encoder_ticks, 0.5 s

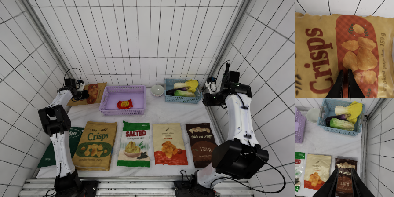R joints -19 95 101 -68 -12 -20, 384 -400 257, 50 4 -86, 7 -100 0, 32. L joints 15 147 128 -39 15 6, 610 430 54, 59 -12 -80, 3 -99 16, 6. Camera -54 -65 801, 65 0 -76, 0 -100 0
1831,3128,3199,1278,1917,1817,32,2224,3716,3508,1607,2223,2122,6

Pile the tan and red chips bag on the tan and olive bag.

1831,3128,3199,1278,1917,1817,32,2224,3715,3507,1630,2210,2131,4
